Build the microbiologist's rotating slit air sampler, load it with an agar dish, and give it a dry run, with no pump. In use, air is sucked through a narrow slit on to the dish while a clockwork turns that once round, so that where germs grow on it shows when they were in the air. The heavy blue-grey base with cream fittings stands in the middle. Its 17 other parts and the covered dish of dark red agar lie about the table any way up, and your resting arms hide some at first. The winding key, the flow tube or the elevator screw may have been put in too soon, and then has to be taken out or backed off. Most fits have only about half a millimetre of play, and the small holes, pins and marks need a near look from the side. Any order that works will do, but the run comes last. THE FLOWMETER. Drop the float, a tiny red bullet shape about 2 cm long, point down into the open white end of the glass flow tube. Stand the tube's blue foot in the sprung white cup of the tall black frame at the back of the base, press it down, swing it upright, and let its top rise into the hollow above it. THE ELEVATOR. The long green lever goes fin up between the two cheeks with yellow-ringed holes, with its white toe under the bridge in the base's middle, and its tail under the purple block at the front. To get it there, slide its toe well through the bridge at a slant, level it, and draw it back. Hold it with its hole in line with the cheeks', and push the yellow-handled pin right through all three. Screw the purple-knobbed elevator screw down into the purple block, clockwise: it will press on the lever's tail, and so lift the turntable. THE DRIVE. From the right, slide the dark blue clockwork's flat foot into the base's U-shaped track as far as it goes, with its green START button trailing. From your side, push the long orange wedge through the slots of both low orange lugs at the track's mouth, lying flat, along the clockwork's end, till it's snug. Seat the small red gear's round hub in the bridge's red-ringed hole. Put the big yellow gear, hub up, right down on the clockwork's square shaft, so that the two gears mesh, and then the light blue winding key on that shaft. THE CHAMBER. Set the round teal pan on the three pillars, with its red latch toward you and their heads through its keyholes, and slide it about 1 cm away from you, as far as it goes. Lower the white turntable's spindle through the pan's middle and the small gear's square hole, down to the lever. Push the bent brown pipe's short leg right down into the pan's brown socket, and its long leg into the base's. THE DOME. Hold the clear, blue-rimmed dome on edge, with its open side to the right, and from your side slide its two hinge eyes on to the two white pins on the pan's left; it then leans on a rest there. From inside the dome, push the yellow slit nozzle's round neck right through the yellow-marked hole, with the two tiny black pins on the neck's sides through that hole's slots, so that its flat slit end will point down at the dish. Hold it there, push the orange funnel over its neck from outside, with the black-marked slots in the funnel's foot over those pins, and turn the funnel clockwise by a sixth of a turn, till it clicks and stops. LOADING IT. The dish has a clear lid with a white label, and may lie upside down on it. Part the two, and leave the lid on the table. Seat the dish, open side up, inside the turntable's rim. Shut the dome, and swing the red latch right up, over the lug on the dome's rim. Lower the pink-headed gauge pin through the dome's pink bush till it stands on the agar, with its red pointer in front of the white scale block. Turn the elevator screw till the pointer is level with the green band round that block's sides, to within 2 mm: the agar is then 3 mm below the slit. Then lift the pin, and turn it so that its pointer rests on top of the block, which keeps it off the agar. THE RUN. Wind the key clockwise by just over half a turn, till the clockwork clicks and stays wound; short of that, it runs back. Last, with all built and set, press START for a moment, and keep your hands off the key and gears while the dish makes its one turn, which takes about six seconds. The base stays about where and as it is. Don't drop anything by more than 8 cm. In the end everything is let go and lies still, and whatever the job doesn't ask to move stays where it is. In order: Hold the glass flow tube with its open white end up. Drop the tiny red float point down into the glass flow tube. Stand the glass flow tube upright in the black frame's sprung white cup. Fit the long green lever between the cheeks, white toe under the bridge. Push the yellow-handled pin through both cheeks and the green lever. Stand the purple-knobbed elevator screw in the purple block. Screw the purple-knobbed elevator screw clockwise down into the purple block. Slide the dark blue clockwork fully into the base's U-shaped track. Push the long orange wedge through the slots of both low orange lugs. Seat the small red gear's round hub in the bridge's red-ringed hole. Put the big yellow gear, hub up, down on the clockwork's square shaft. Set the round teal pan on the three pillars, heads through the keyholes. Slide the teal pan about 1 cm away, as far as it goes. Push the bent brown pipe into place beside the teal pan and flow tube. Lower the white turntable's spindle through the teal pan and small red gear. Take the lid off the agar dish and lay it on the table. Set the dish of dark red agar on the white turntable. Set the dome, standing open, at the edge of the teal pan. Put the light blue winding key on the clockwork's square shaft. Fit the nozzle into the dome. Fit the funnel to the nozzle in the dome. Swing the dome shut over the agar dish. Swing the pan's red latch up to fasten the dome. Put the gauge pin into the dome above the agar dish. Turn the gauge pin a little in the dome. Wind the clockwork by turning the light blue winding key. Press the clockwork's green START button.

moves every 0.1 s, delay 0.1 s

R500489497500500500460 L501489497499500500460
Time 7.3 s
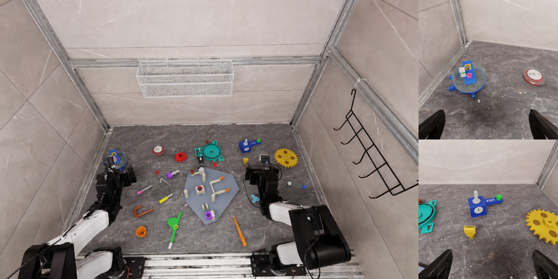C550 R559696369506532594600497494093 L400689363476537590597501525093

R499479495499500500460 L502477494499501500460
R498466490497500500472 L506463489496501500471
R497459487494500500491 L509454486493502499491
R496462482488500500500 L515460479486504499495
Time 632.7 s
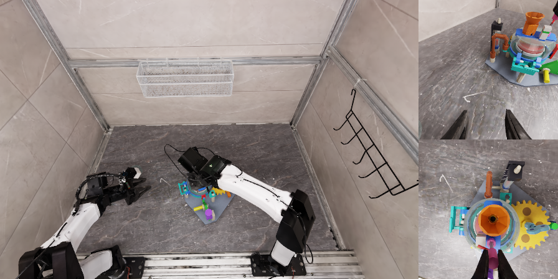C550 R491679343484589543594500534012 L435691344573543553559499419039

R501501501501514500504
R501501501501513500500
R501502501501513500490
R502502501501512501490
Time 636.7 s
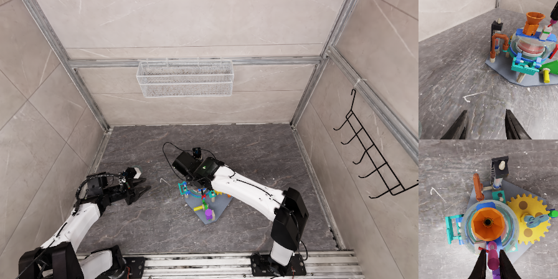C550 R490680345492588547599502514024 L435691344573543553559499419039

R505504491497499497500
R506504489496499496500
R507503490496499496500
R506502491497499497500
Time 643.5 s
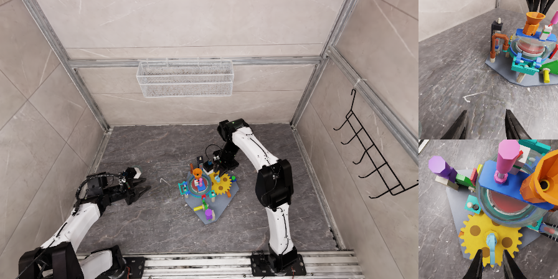C550 R509690353467590473439501579024 L435691344573543553559499419039

R499513502
R499513502
R499513501
R499510502
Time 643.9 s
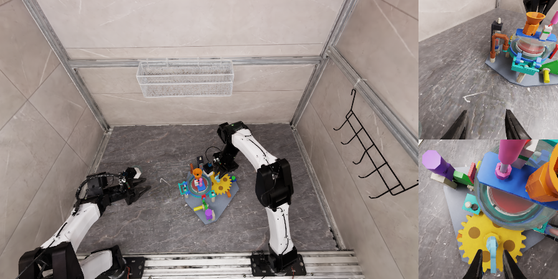C550 R509694354467590473439501579024 L435691344573543553559499419039

R500507501
R500504501
R500504500
R500504500
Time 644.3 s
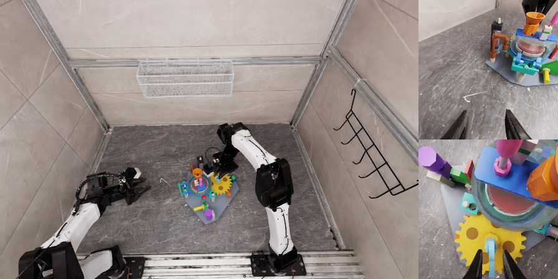C550 R509695354467591474439500579024 L435691344573543553559499419039

R500504499
R500502499
hold
hold
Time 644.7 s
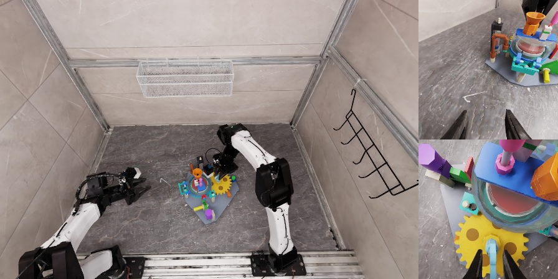C550 R509696354467590473439501579024 L435691344573543553559499419039

hold
R500498500
R500498500
R500498500
R500498500
R500498500
R500498500
hold
R500498500
R500498500
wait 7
R500498500500501501482
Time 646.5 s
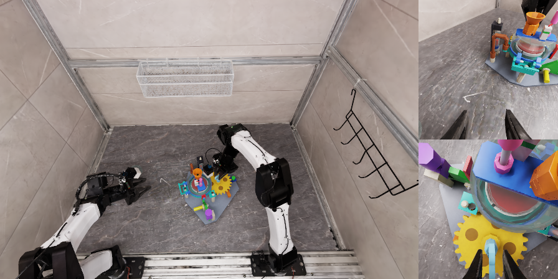C550 R509696354467591474439501579024 L435691344573543553559499419039

R500498500500501501482
R500499500500500501493
hold
hold
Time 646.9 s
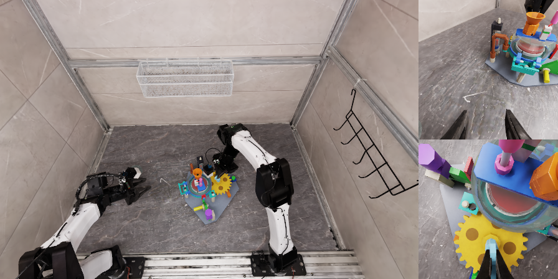C550 R509696354467590474439500579006 L435691344573543553559499419039

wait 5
R500500500500506500500
R500500500501512500500
R499500501501522499500
R498500502501529498500
R498500503500535497500
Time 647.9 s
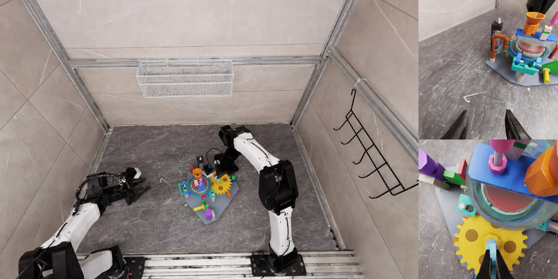C550 R510696354463591480448498585006 L435691344573543553559499419039

R498500504499539496500
R499500505499542496500
R500500505498543495500
R500500505498543495500
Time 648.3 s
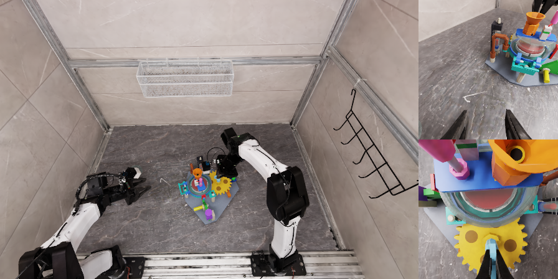C550 R509696354459591494481498598006 L435691344573543553559499419039

R501500505498544494500
R501500504498544494500
R502500504498545494500
R503500504497545495500
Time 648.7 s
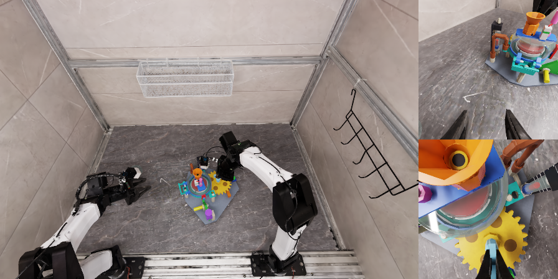C550 R509696355462592508519499598006 L435691344573543553559499419039

R503500504497546495500
R503500504497546496500
R504500503497546496500
R505500502497547497500
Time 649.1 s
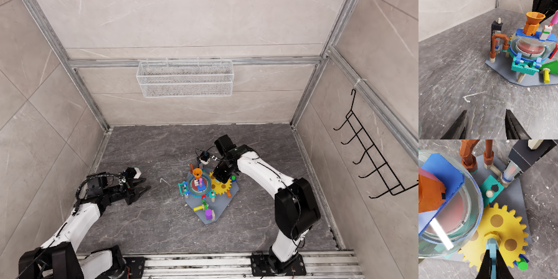C550 R509696355471594519555500583006 L435691344573543553559499419039

R505500502497547497500
R505500502497547497500
R505500502497547497500
R505499502497546498500
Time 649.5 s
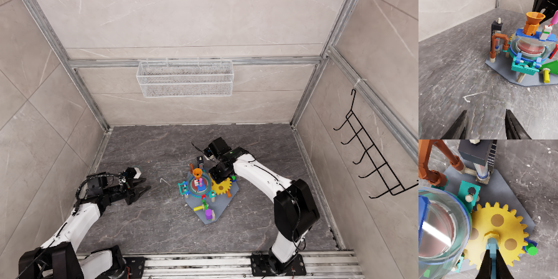C550 R510696356482595527584500555006 L435691344573543553559499419039

R504500502496546498500
R503500502497546498500
R503500503497546498500
R503500502497545498500
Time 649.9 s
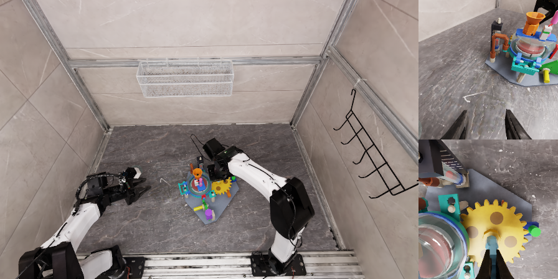C550 R511696355494596528599501517006 L435691344573543553559499419039

R503500502497545498500
R503500501497545498500
R503500501498545498500
R502500501499544499500
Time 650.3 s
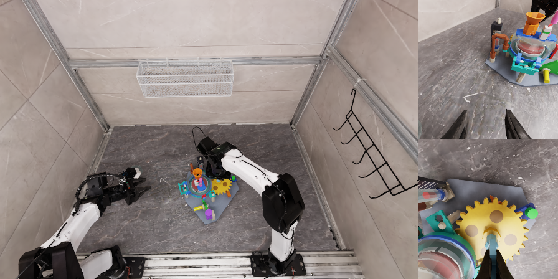C550 R511696355504597523597501477006 L435691344573543553559499419039

R502500501499542499500
R501500502500536499500
R501500503500530498500
R501500503501520498500
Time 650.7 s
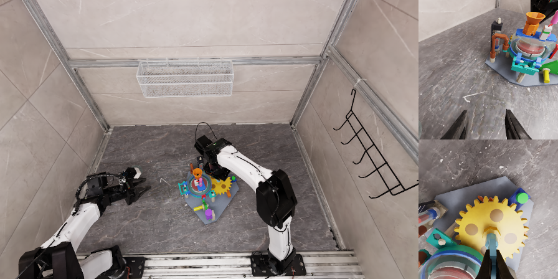C550 R512696355510598517583501444006 L435691344573543553559499419039

R501500503502513497500
R501500503502507497500
R501500504502505497500
R500500504502503496500
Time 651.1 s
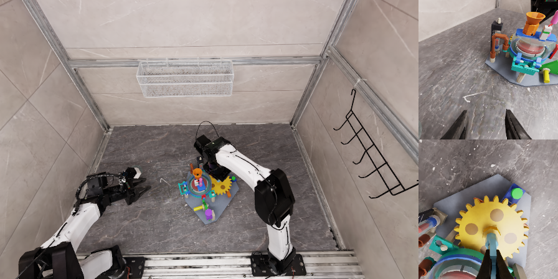C550 R512696355511598515576502435006 L435691344573543553559499419039

R500500504502503496500
R500500503501502497500
R500500503502500497500
R500500503
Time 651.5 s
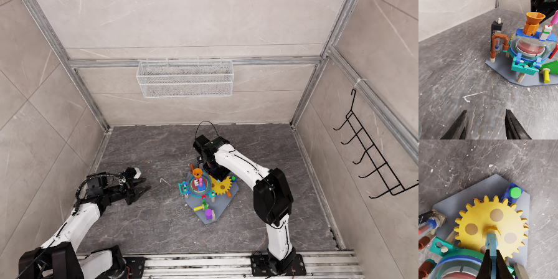C550 R512696355513598515574500432006 L435691344573543553559499419039

R501500503
R501501503
R501501503
R501501503
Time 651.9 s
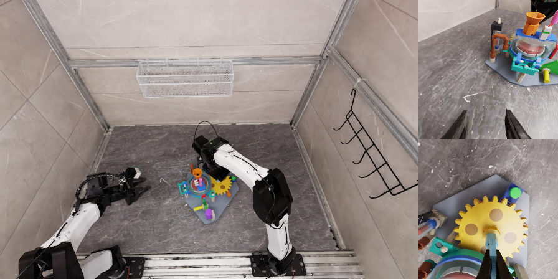C550 R512696355514598516574500433006 L435691344573543553559499419039

R501500503
R501501503
R501500503
R501500503
R501501502
R501501502
R501500502
R501501502
R501501502
R501500502
R501500501
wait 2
R500501500500505500500
R500500500500508501500
R500501500499512501500
R500501500499514501500
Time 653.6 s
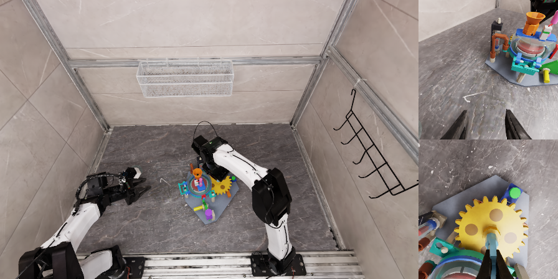C550 R512696355515598515573499431006 L435691344573543553559499419039

R500500499499516501500
R501501499499517502500
R501500499499517502500
R501501499499517503500
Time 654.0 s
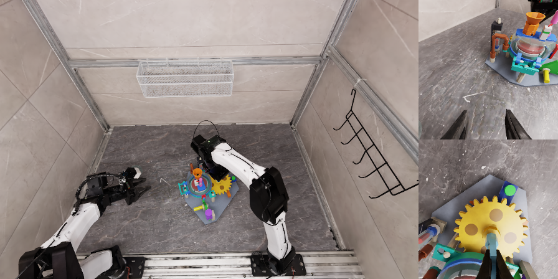C550 R512696355517598513564499423006 L435691344573543553559499419039

R501501499499517503500
R501501498499517503500
R501501498499518503500
R501501498498518504500
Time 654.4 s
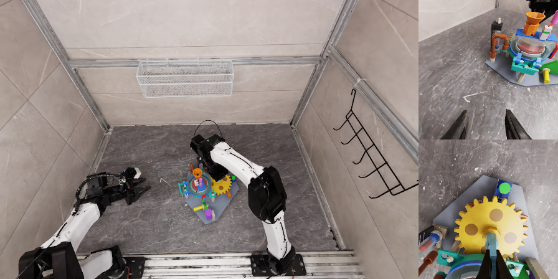C550 R512696354519598511553499415006 L435691344573543553559499419039

R501501498498519504500
R500501498498521504500
R500501499498517503500
R500500498498513503500
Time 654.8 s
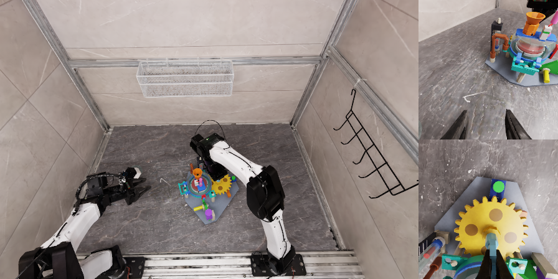C550 R512696354520598509543499410006 L435691344573543553559499419039

R500500500500500500500
hold
hold
hold
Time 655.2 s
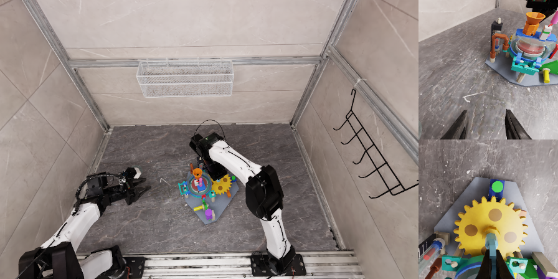C550 R512696354520598508542499409006 L435691344573543553559499419039

hold
R500500500500502500520
R500500500500502500520
R500500498499502501511
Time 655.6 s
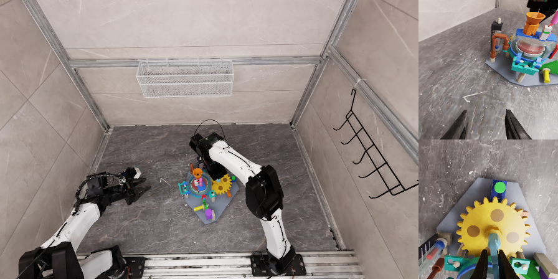C550 R511696356520597510542501409020 L435691344573543553559499419039

R500501495
R500501494497500501500
R500501495497500501500
R501501495497500500500
